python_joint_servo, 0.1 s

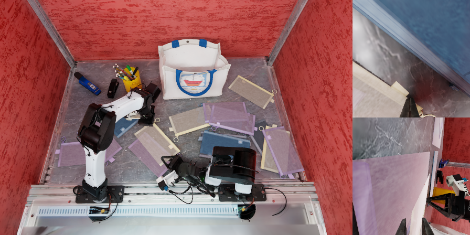R joints 77 104 14 65 20 -79, 145 28 29, 54 74 -39, 24 31 92, 18. L joints -30 119 85 -54 0 -114, 339 110 17, 2 -1 -100, 100 -10 2, 0. Camera -142 -30 982, 47 0 -88, -1 -100 -1
right.servo_j([1.336, 1.818, 0.250, 1.132, 0.354, -1.379])
right.gripper.move(0.018)
left.servo_j([-0.520, 2.073, 1.481, -0.944, 0.004, -1.989])
left.gripper.move(0.000)

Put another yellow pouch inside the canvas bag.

right.servo_j([1.343, 1.872, 0.240, 1.183, 0.352, -1.375])
right.gripper.move(0.000)
left.servo_j([-0.518, 2.083, 1.461, -0.928, 0.005, -1.993])
